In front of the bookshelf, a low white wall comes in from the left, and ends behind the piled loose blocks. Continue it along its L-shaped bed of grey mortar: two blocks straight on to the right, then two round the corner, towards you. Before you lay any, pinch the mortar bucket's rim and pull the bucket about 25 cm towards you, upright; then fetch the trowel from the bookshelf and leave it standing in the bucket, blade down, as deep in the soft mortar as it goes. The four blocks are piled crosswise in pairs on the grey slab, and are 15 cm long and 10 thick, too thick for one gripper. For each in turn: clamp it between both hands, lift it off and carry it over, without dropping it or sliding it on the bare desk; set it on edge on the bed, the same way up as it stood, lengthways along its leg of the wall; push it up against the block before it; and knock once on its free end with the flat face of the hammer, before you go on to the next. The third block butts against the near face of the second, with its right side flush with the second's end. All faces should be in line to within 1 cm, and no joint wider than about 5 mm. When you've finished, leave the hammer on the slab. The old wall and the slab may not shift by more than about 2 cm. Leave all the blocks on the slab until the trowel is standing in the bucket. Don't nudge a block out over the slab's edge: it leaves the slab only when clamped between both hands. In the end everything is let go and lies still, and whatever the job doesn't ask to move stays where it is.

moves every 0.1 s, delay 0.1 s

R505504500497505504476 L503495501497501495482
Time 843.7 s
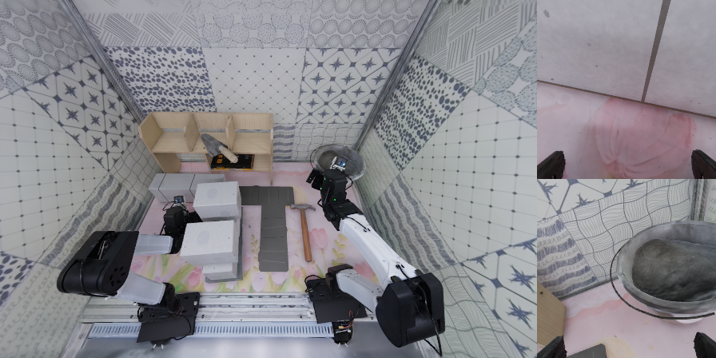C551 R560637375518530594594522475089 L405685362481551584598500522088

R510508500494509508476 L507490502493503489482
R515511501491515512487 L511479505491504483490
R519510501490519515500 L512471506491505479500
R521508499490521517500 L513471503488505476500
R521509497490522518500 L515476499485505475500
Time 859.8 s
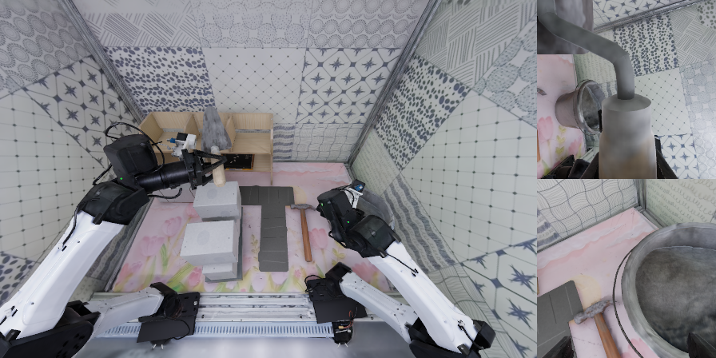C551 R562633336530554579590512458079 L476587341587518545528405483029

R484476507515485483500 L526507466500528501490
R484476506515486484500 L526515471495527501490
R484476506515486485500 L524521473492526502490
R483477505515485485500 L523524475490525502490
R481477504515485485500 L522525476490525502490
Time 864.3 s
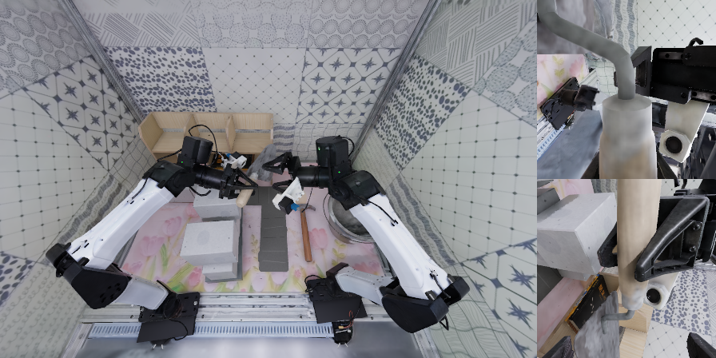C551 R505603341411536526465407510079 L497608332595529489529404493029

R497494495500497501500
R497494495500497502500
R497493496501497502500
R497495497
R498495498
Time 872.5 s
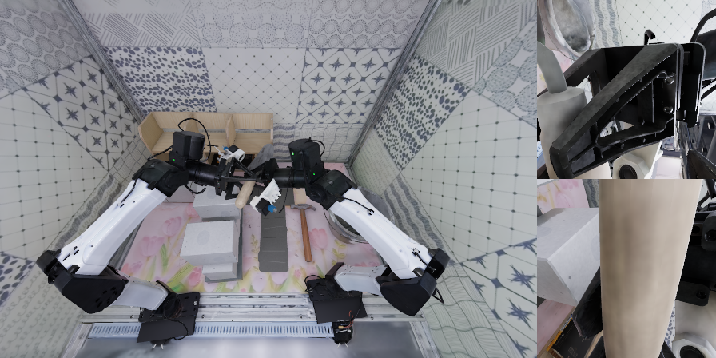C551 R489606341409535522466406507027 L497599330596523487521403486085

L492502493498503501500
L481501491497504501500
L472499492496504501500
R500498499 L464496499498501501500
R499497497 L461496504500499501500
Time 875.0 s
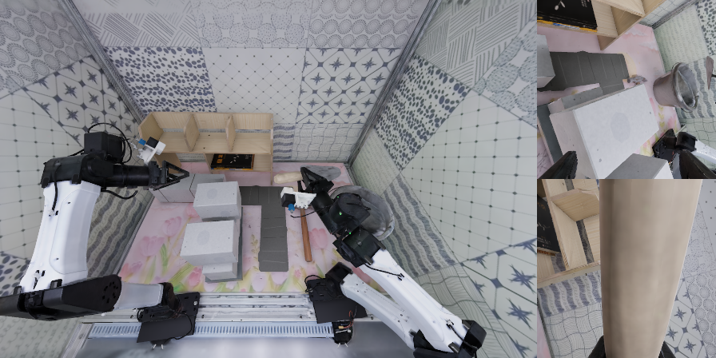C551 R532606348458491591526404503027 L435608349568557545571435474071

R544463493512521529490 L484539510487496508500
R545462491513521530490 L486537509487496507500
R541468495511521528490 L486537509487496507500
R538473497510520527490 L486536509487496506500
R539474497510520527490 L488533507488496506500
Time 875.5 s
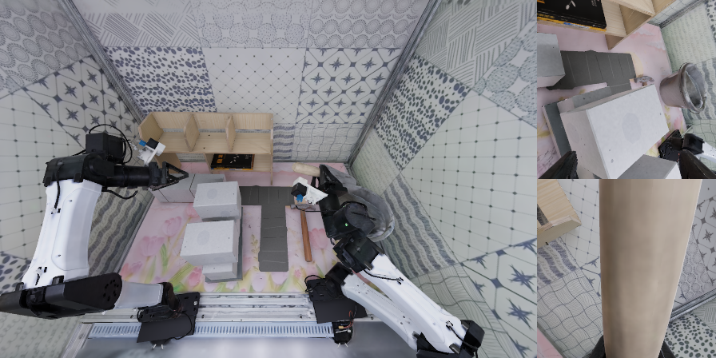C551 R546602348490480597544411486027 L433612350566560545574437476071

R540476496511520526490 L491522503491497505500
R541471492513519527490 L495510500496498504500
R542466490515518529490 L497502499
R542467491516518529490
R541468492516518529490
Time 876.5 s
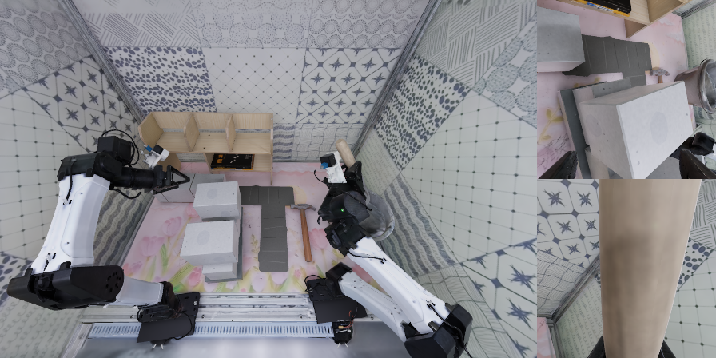C551 R573600352555481582556435448027 L430620351561568540578439485071

R534482501515517523490 L501498500
R533485502515517522490 L501498500
R533485501515518522490 L501497500
R531490500515518521490 L501497500
R530494499515517520490 L501498500
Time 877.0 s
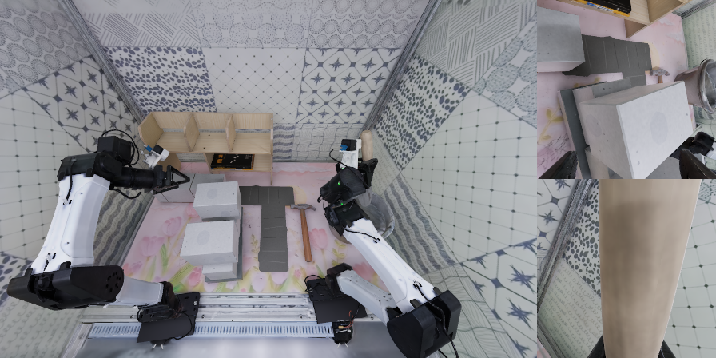C551 R587599355579490560548450428027 L430620351561568540578439485071

R527499496514515518490 L501498500
R524502495513513516490 L501498500
R522499495514512514490 L501498500
R522496495515513513490 L501498500
R519500499516511511490 L501498500
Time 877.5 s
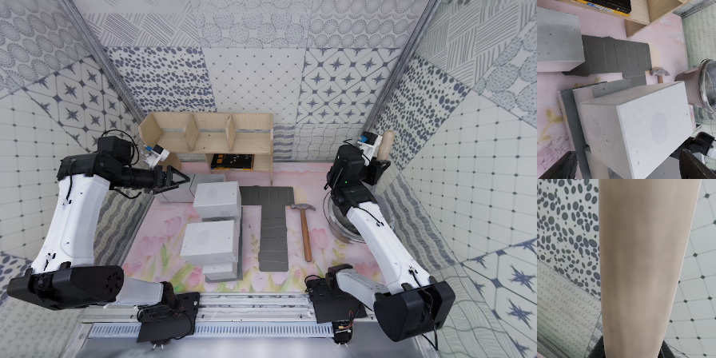C551 R598601355592501540537462415027 L430620351561568540578439485071

R515504503517509509490 L501498500
R508514500517504508490
R504516498519501506490
R500522499517498505490
R499526503515497504490
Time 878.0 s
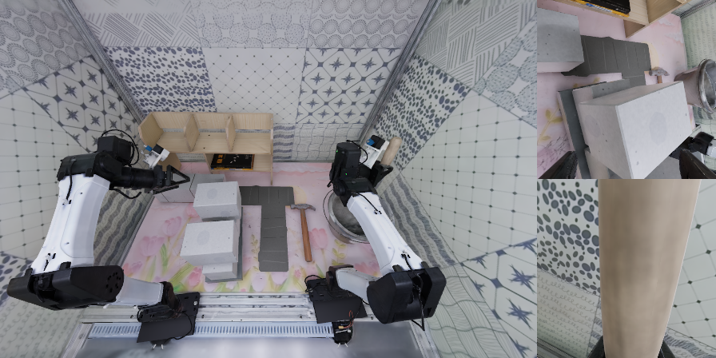C551 R604610356595505530530469410027 L430619351562567541577439485071

R497523508514497504490
R496523512513496504490
R496525513513496504490
R496530513512496504490
R496531511513497504490
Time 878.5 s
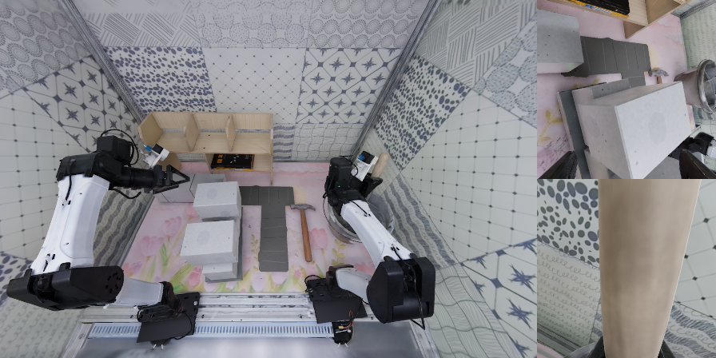C551 R603626357595506531531468411027 L430619351562567541577439484071

R496527510514497504490
R496514508515498503490
R496509508515498503490
R496505508515498503490
R497506507513498503490
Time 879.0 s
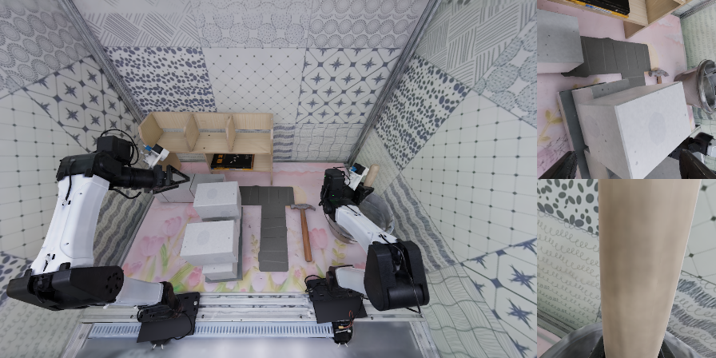C551 R603639358595507531532468411027 L430619351562567541577439484071

R497506506512498502490
R496502506512498502490
R496500506510498502490
R497498505509499502490
R497498505507499502490
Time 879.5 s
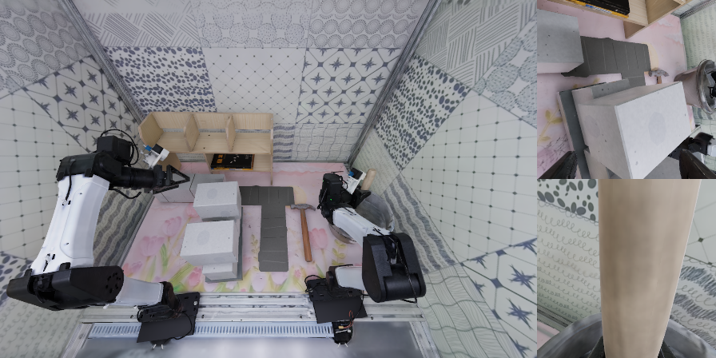C551 R603645358595507531532469410027 L430619351562567541577439484071

R497501504506499502490
R497502503506499501490
R497500502506499501490
R497497503507499502490
R497493504508499502490
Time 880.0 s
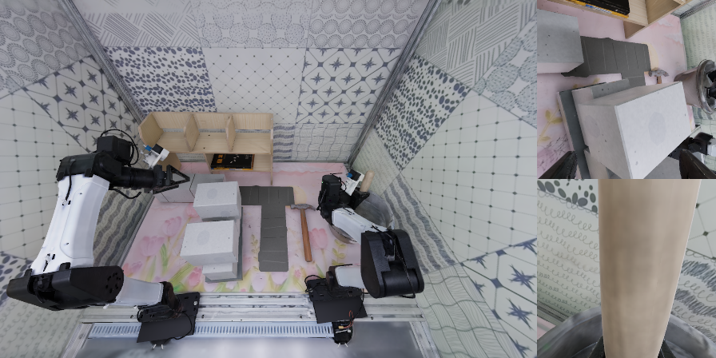C551 R603648358595507531532467411027 L430619351562567541577439484071

R497493504508499502490
R497493504508498502490
R497493504508498502490
R497493504508499502490
R497493504507499502490
R498493503506499501490
R498494503505499501490
R498494503504499501490
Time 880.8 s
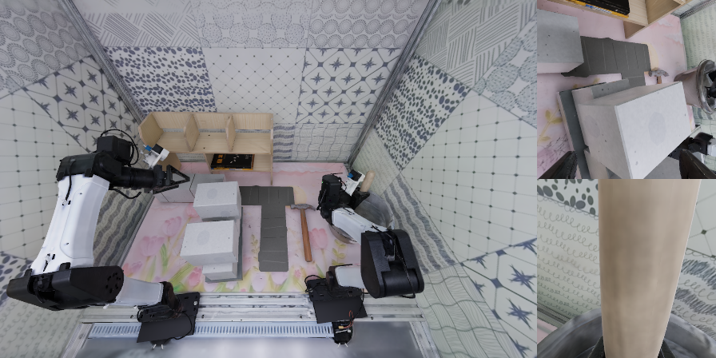C551 R603647358595507531531471410027 L430619351562567541577439484071

R498496502
R499496502
R500498501
hold
hold
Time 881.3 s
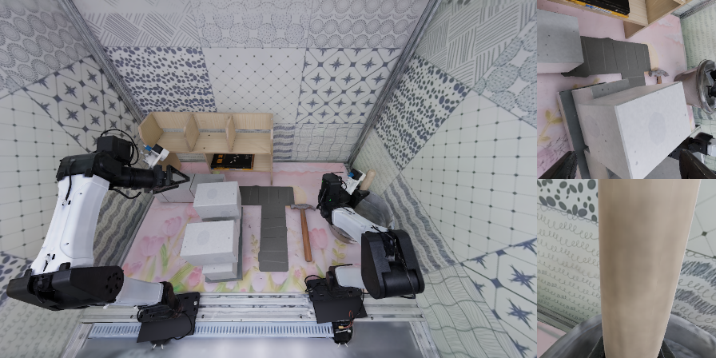C551 R603646359595506532533475409027 L430619351562567541577439484071

hold
R500500500497500499490 L500500500500500500518
R500500500496500499490 L500500500500500500518
R500500500496500499514 L500500500500500500510
R500500500497501499514
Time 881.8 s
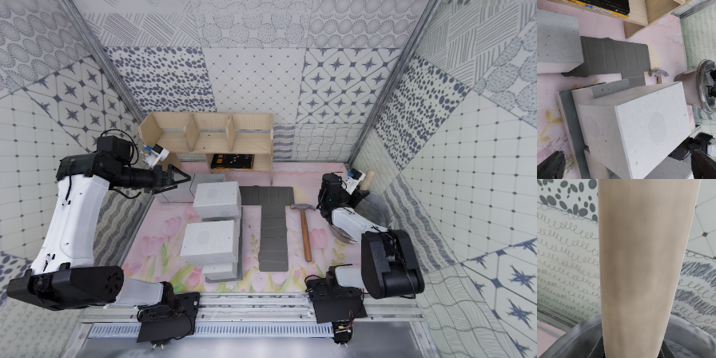C551 R603646359595507532533473409027 L430619351562567541577439484088

R500500500497501499540
R500502499497501499540
R500503498497501499528
R500504498498501499508
R500503498
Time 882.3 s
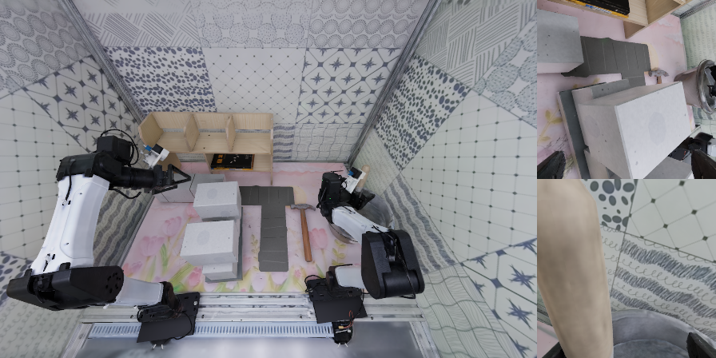C551 R603645360595507532533472410079 L430619351562567541577439484088

R501503498
R501503499
R501503498
R501504498
R498503491499502499500
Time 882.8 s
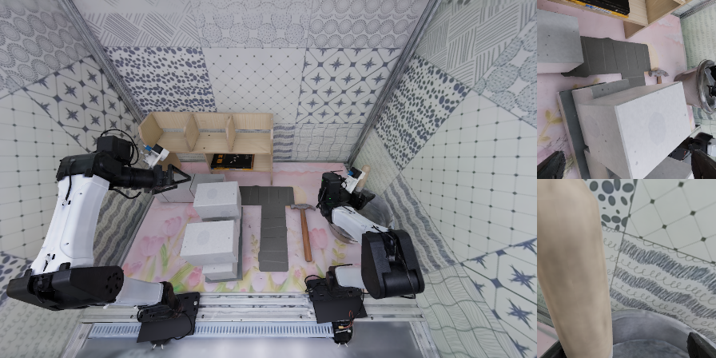C551 R603645359595506531532471410079 L430619351562567541577439484088

R496502483499504499500
R494503479498504499500
R494504476499504499500
R495505476499504499500
R496507477498503498500
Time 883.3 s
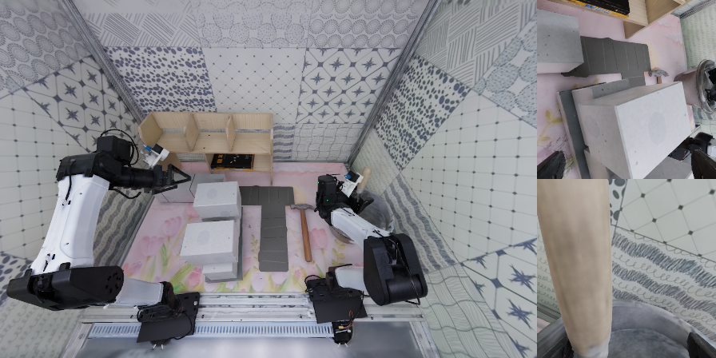C551 R600646354596506529529469410079 L430619351562567541577439484088

R497505479498502498500
R497502481
R497500482
R497499483500500500500
R495491487502500500500
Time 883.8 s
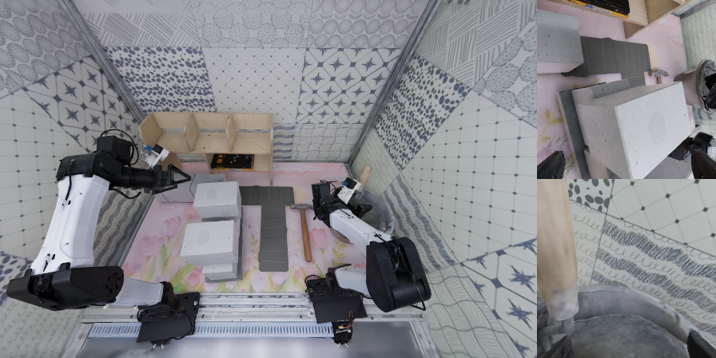C551 R598649348596505528528465411079 L430619351562567541577439484088

R494485491504500501500
R488484501504499504500
R482488509502499506500
R474499513496497508500
R470507509492496510500
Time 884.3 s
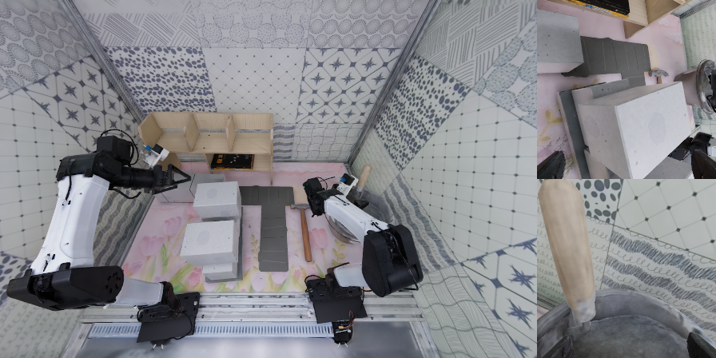C551 R592644352595507532532471410079 L430619351562567541577439484088

R469505498492493515509
R468499493494491519509
R467496489493489521505
R466494489491487522500
R464494490488486521500
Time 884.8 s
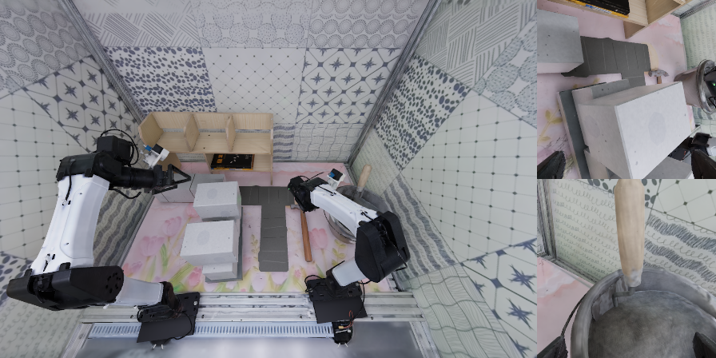C551 R576644355586525544550476417088 L430619351562567541577439484088

R464497490486485520500
R462498490485484519500
R462498489485483519500
R462497489485483520500
R461496489486482520500
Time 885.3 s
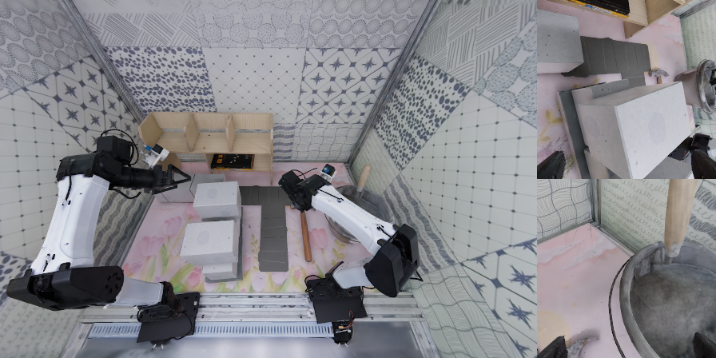C551 R560641354566549557571484431088 L430619351562567541577439484088

R460495489486482520500
R459495489486481520500
R458495489486481520500
R458495489487481520500
R454498489486480519500
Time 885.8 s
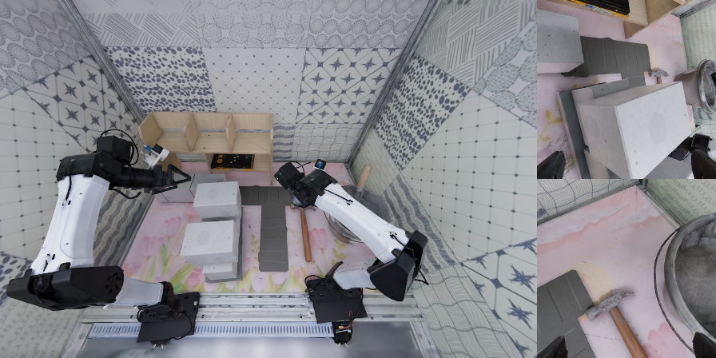C551 R543638352539569561586496450088 L430619351562567541577439484088

R451500491485480519500
R450498492485480521500
R450497492486480522500
R451495491487480523500
R452491492488480523500
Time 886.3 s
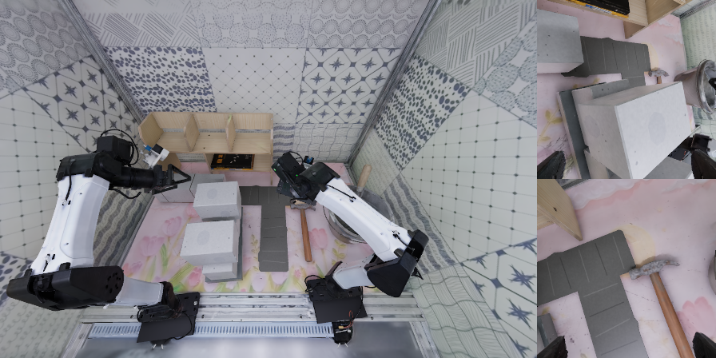C551 R527635350508583556595512470088 L430619351562567541577439484088

R451490492488480523500
R452489493489480523500
R452489492489480524500
R451487492489480524500
R450485493489479525500
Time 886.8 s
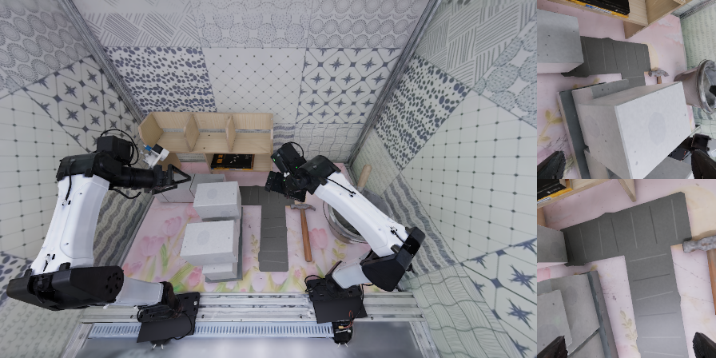C551 R511632347475587543594533487088 L430619351562567541577439484088

R449483493490479526500
R451483492490479526500
R451481491490480526500
R451480491490480526500 L501501500499499500500
R452479491489480526500 L501502499498499500500
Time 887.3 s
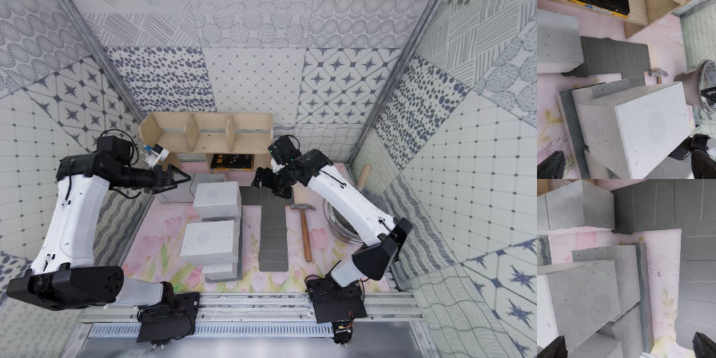C551 R495628345447581525583555500088 L430619351562567541577438484088

R458480492490482524500 L506509497491495500500
R462480492491484522500 L510516495483492500500
R466485494491486519500 L517519493480492500500
R468488497491487517500 L519521491478491500500
R476490498494490513500 L512519494482493501500
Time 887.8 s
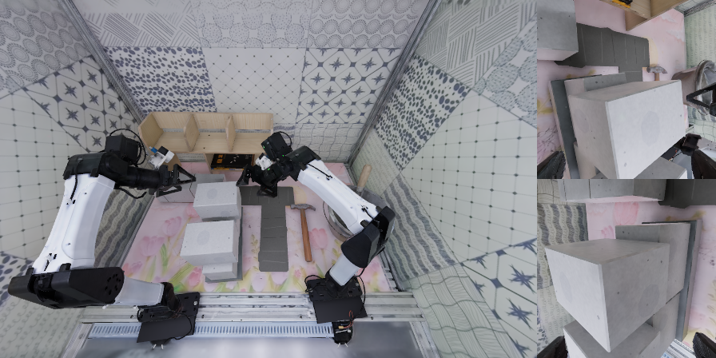C551 R482626344428569505570572505088 L434621349561570536577436494088

R485490497496493510500 L504516497487494501500
R492487496498495508500 L497514500491495502500
R495486496499496507500 L496513501493496502500
R496487497499497506500 L497513500493498502500
R496488497500497506500 L497513500494498502500
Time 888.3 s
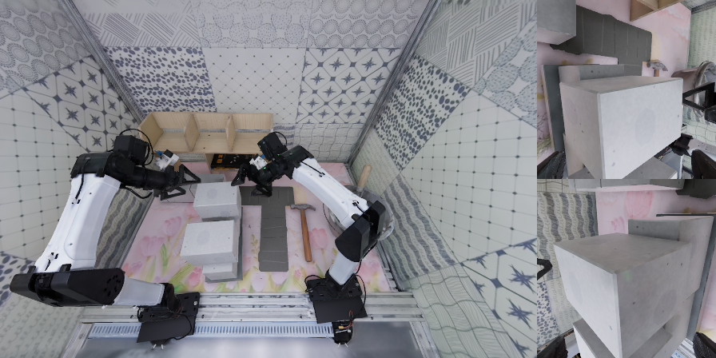C551 R478626344424565499565576505088 L437623348560573533577436503088

R496490498500498505500 L498512500495499502500
R497494499500499503500 L499509500497499501500
R491504501 L505510503500499501500
R486512503501501500500 L510511505503499500500
R486514503 L510507507505499500500
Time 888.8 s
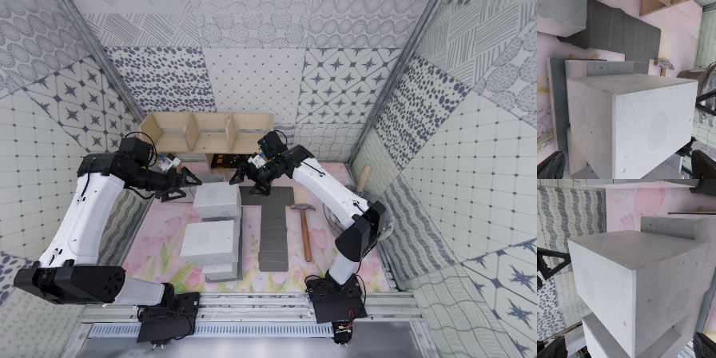C551 R476623344421561498561579507088 L437628347558576529578438509088

R485519501 L509501508507499500500
R486520501498502498500 L507497508508499500500
R488519501499503498500 L508499506507499500500
R489518501499503498500 L507500505506499499500
R493515501499503497500 L505496505507499499500
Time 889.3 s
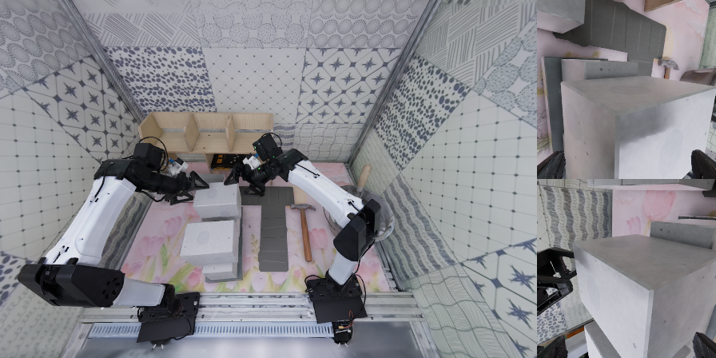C551 R472625344419559498559580508088 L441634348558577528578438510088

R495514500498502497500 L503494503506500499500
R496516500498502496500 L504494500505501500500
R496518498497502496500 L505495498504501500500
R496519497497501496500 L505498496503502500500
R497518497497501495500 L504497496504501499500
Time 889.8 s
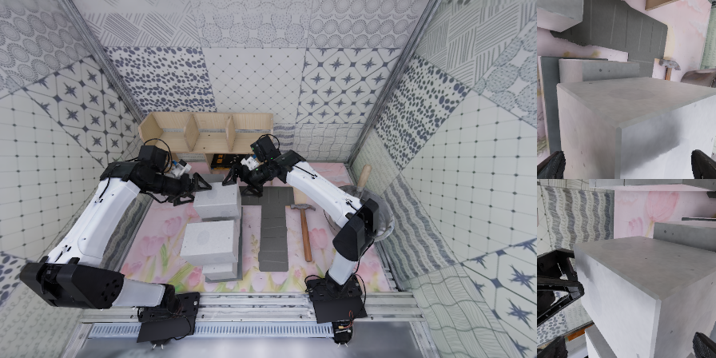C551 R470626344419559498558581509088 L442636348558577527578438510088

R498516498497501496500 L502494498504501499500
R499515498498502496500 L502491499505501499500
R499513498498502496500 L502489501506501499500
R499513498498502496500 L502489500506501499500
R500512498498502496500 L502489500506501499500
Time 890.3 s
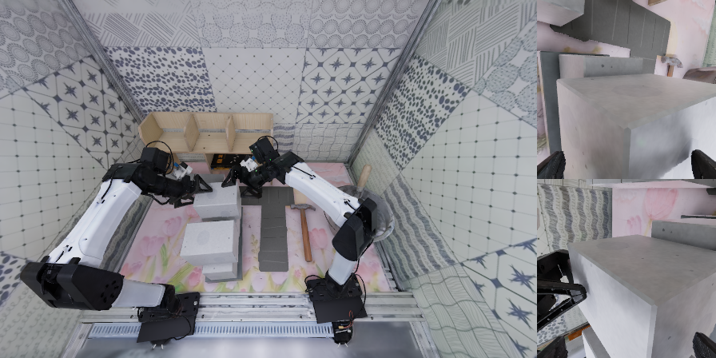C551 R469627343419559498559581508088 L442638348558577526578438510088

R500511499498502496500 L502491500505501499500
R501509500499501497500 L501494500503501499500
R501505501 L501498501
R501504500
R500503500
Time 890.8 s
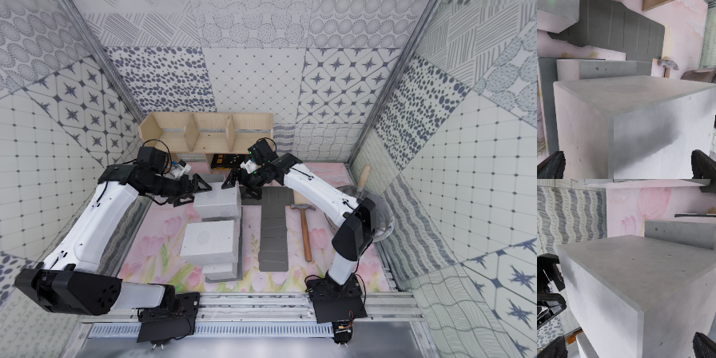C551 R469629343421561498561579506088 L442635348558576530578438508088

hold
hold
hold
hold
hold
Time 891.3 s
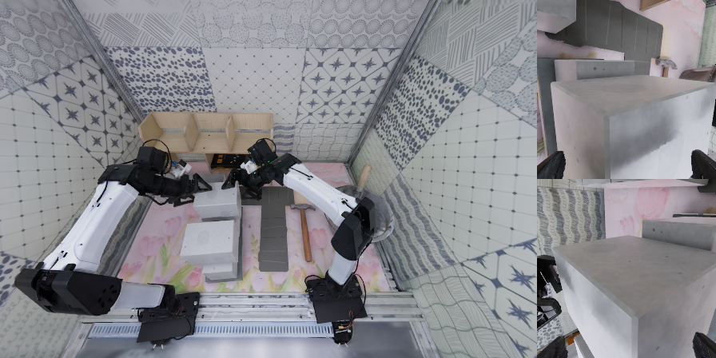C551 R469630343421562498562579506088 L443635348559575530577437507088

R499496498500499501477 L502498501500500500486
R498494498500499502477 L503496501501500499486
R497491497501498503487 L505493501501501498492
R495489497501498504500 L506490501502501497500
R495489497501498504500 L506491502502501498500
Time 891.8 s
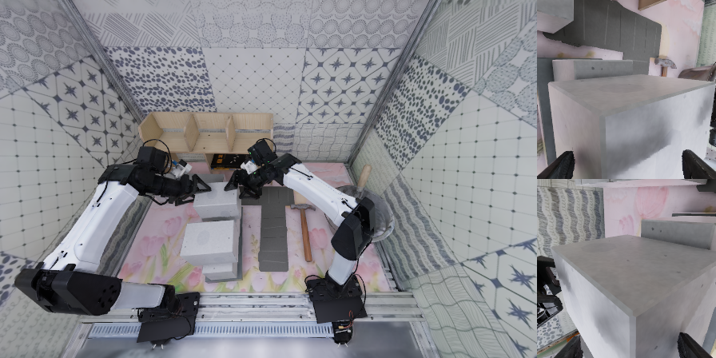C551 R469630343422562498562578506066 L443634348560575530577436506075

R495489497501498504500 L504493501
R496489497501498504500 L504494501
R496489497501498504500 L504494501
R496489497501498504500 L504494501
R496489497501498504500 L504494501
R496489497501498504500 L504494501
R496489497501498504500 L504494501
R496490497501498504500 L504495501
R496490498501498503500 L504496501
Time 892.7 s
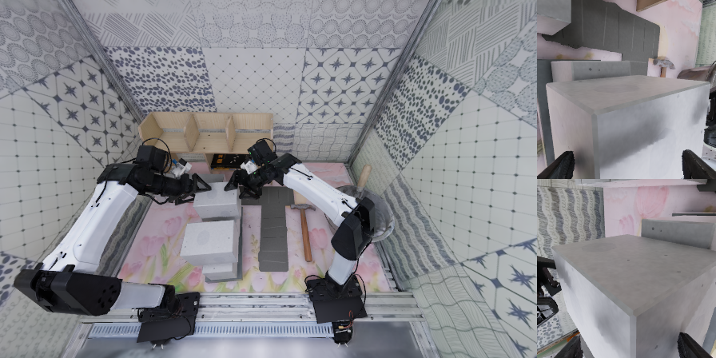C551 R469630343422562498562578506066 L444633348559575530577437505075

R496490498501498503500 L504497501
R496491498501499503500 L503497501
R496495499501499503500 L503497501
R496496500502499503500 L504497501
R496496500502499503500 L503497501
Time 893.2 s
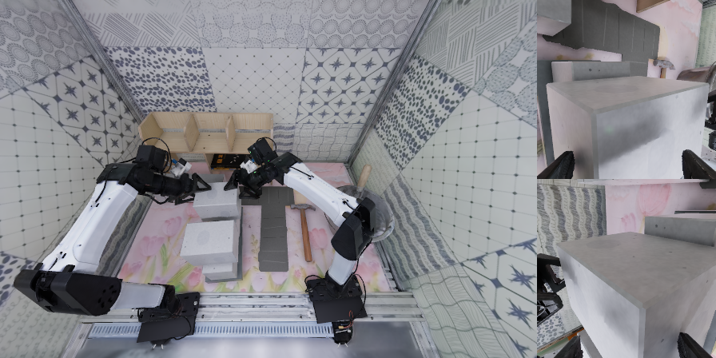C551 R469629343421562497561579506066 L444633348559575530577437506075

R494497500502498504489 L508497498499503495490
R492497500503498504489 L512497496498504492490
R487492499505496508489 L517493494499506489489
R483485499506494512494 L524488492500509485494
R480477496507493514492 L529483490500510482492
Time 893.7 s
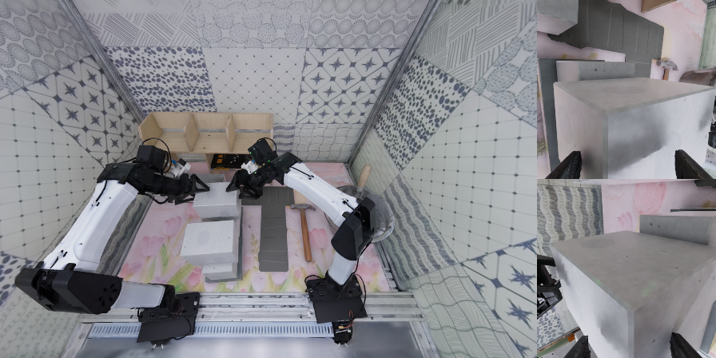C551 R470630343422563497563578504054 L442634348558576530578438508063

R478468493508491517494 L534477488499512479494
R475469493507490517494 L536477489498513479494
R473470494506490517500 L538476490497514478500
R472468495506490517495 L537471490498513478495
R470467496506489517500 L537466489500513477500
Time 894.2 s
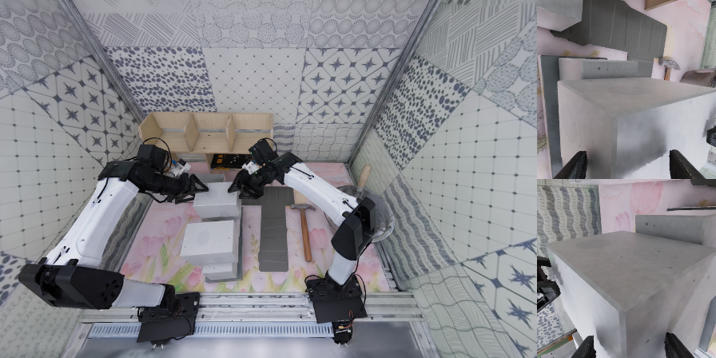C551 R471631343423564496564577503047 L442635348557577528578438510056

R470462496507489517505 L537462488502513477505
R470457495507489518500 L537458488503513477500
R470455494508489519505 L538457487504514476505
R471455493508489520500 L539457487504514476500
R470458494509489520500 L539461488504515476500
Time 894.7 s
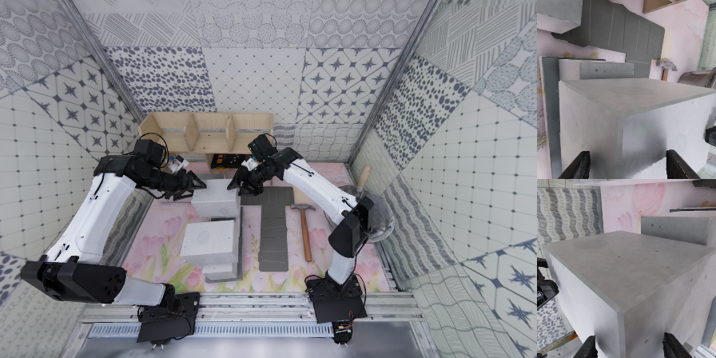C551 R470627344423564496564577503045 L441631349557577528578438511051

R469459494509488520500 L540462489504515476500
R470462493508488519500 L540466488503515476500
R470465493508488519500 L540469487503515476500
R470467492508488519500 L541471486502515476500
R470468492508488519500 L541472486502515476500
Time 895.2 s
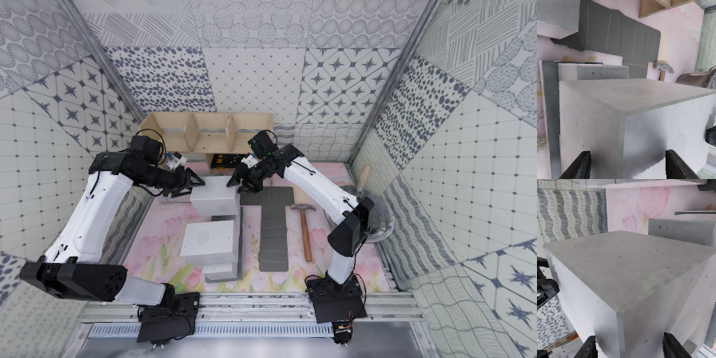C551 R470624344422563497563578503044 L441628350557577530578438510051

R470468492508488519500 L541472486502515476500
R470468492508488519500 L541472486502515476500
R470468492508488519500 L541472486502515476500
R470468492508488519500 L541472486502515476500
R480465487508488518500 L542471491506515480500
R490462482508488517500 L544470495510515484500
R499463483508488517500 L552470499511515484500
R506465485507488516500 L559469503511515484500
R513469489507489516505 L563470508510513484500
R516473492505489516500 L564472512509512486500
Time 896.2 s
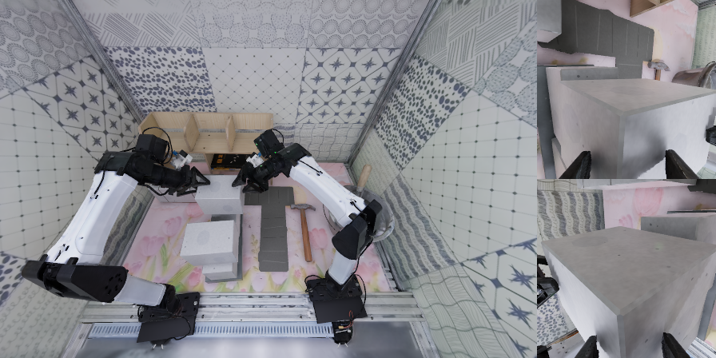C551 R476622344423564498564577503043 L447626351558575530578438504051

R518478493504489515500 L566474514508511486500
R519480494504489514500 L566475515508511487500
R519480492503489514500 L565474514508510487506
R520481491503490514500 L565472514509510487500
R521481490502490514500 L565471515510510487500
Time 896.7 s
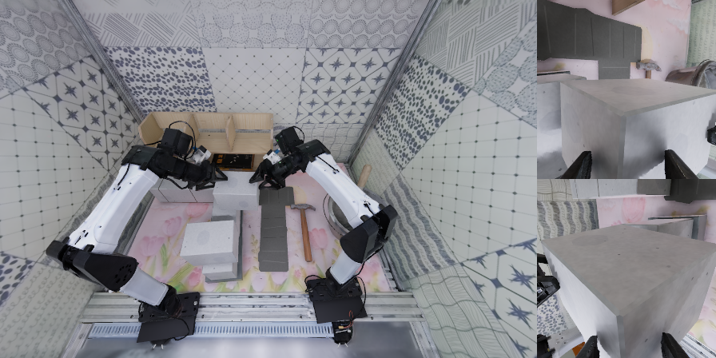C551 R491622348423564501564577500042 L462626356559576528578438501050

R521481490501491514500 L565471515510509487500
R519486493500491514500 L564471517511509487500
R517491495499491514500 L564472519513508486500
R509496500500490515500 L565478518514509485500
R502501504502490517500 L566485517514509484500
